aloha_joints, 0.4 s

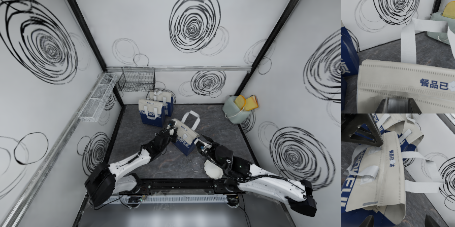R joints 61 41 33 -10 32 -30, 213 -102 264, 85 46 -27, 51 -59 63, 56. L joints -46 70 40 14 -14 -6, 306 43 243, 81 -51 -28, -52 -85 3, 23. Camera -104 83 901, 64 -1 -77, -1 -100 0
[-0.799, 1.222, 0.692, 0.244, -0.245, -0.110, 0.25, 1.059, 0.712, 0.578, -0.176, 0.550, -0.524, 0.61]

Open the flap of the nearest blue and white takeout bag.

[-0.811, 1.250, 0.685, 0.255, -0.234, -0.122, 0.13, 1.226, 0.801, 0.636, -0.210, 0.741, -0.557, 0.54]
